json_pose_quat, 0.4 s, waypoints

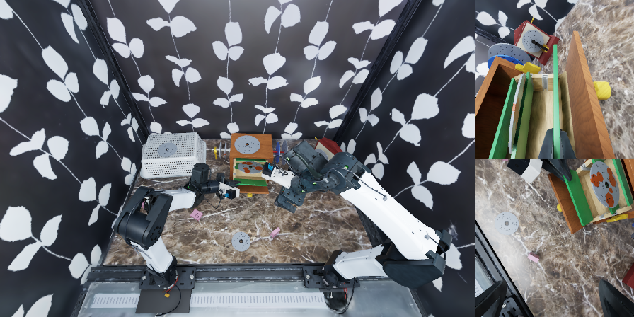R 203 -102 296, 30 30 -90, 88 -45 14, 95. L 339 46 132, 31 -90 -31, -62 6 -78, 5. Camera -122 56 856, 64 -1 -77, -1 -100 1
{"right": {"position": [0.203, -0.102, 0.296], "rotation": [0.047, -0.826, -0.521, -0.213], "gripper": 0.095}, "left": {"position": [0.339, 0.046, 0.132], "rotation": [0.079, 0.368, -0.722, 0.581], "gripper": 0.005}}

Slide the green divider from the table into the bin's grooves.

{"right": {"position": [0.203, -0.101, 0.296], "rotation": [0.047, -0.824, -0.522, -0.213]}, "left": {"position": [0.350, 0.045, 0.145], "rotation": [0.056, 0.347, -0.716, 0.603], "gripper": 0.000}}
